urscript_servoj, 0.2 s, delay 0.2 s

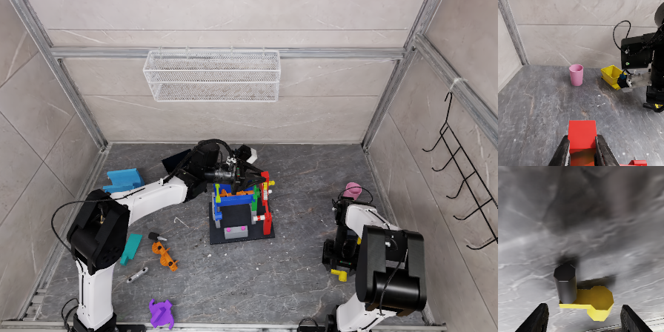R joints -9 92 48 -60 5 8, 187 -348 32, -26 -5 -96, -27 -96 12, 62. L joints -34 117 85 11 47 17, 397 -107 219, 12 -96 -24, -99 -12 -1, 22. Camera -115 -77 873, 65 1 -76, 1 -100 0
servoj([-0.1537, 1.6096, 0.8400, -1.0490, 0.0887, 0.1391]) # right
rq_move(87) # right
servoj([-0.5903, 2.0507, 1.4871, 0.1890, 0.8267, 0.2886]) # left
rq_move(196) # left

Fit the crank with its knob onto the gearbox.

servoj([-0.1436, 1.6179, 0.8003, -0.9956, 0.1100, 0.1362]) # right
rq_move(90) # right
servoj([-0.5945, 2.0512, 1.4876, 0.1881, 0.8326, 0.2870]) # left
rq_move(255) # left
